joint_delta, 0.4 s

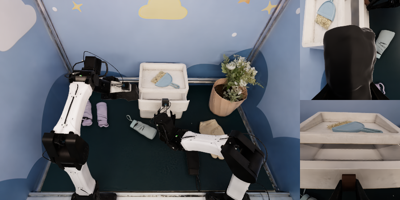R joints 51 104 60 23 50 16, 395 -18 199, 97 -1 -23, -1 -100 1, 20. L joints -2 103 112 -68 31 89, 422 199 297, 42 -53 -74, -86 3 -51, 47. Camera -116 64 885, 64 -1 -77, 0 -100 1

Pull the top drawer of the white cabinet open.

R597409415433582572485 L500500500500500500458
